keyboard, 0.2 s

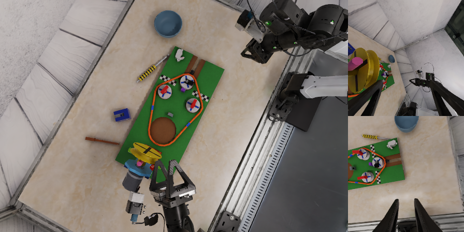R 241 649 303, -37 91 19, 61 9 79, 32. L -20 549 -56, -21 -1 98, 42 -91 8, 91. Camera 845, 0 99 13, 100 0 0

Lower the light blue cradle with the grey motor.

R> x1 L> a3 f1 s26 i6 q3 l4
